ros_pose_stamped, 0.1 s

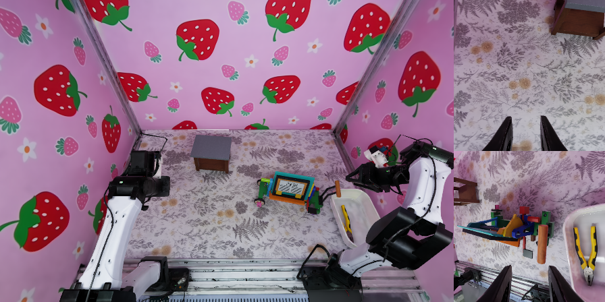R 265 -387 244, 37 44 -82, -16 -84 -52, 42. L 264 301 219, 49 0 -87, -1 -100 0, 29. Camera -122 61 885, 64 0 -77, -1 -100 -1
right_pose: {position: {x: 0.2647, y: -0.3866, z: 0.2437}, orientation: {x: -0.945, y: 0.129, z: -0.161, w: 0.254}}
right_gripper: {position: 0.0415}
left_pose: {position: {x: 0.2638, y: 0.3014, z: 0.2189}, orientation: {x: -0.967, y: 0.004, z: -0.256, w: 0.001}}
left_gripper: {position: 0.0292}

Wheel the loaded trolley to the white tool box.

right_pose: {position: {x: 0.2596, y: -0.3826, z: 0.2527}, orientation: {x: -0.943, y: 0.133, z: -0.151, w: 0.265}}
right_gripper: {position: 0.0427}
left_pose: {position: {x: 0.2638, y: 0.3014, z: 0.2189}, orientation: {x: -0.967, y: 0.004, z: -0.255, w: 0.001}}
left_gripper: {position: 0.0289}
